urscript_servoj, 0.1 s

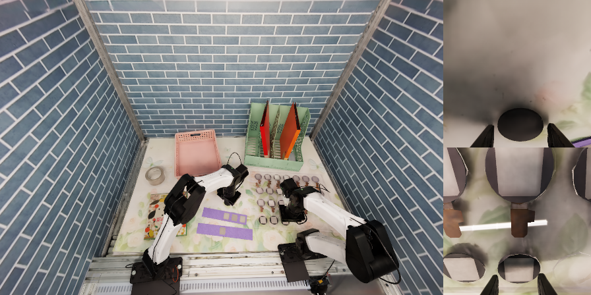R joints 10 63 29 -55 0 19, 133 -280 31, -1 -1 -100, -15 -99 1, 36. L joints -51 127 95 -59 0 -7, 262 -20 20, -1 1 -100, -70 -71 0, 48. Camera -139 68 891, 66 -8 -75, -11 -99 1
servoj([0.1830, 1.0954, 0.5011, -0.9674, 0.0008, 0.3274]) # right
rq_move(156) # right
servoj([-0.8916, 2.2133, 1.6608, -1.0228, 0.0042, -0.1150]) # left
rq_move(122) # left

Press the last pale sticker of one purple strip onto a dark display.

servoj([0.3945, 1.0950, 0.5944, -1.0548, -0.0048, 0.5432]) # right
rq_move(155) # right
servoj([-0.8912, 2.1870, 1.6870, -1.0834, 0.0046, -0.1146]) # left
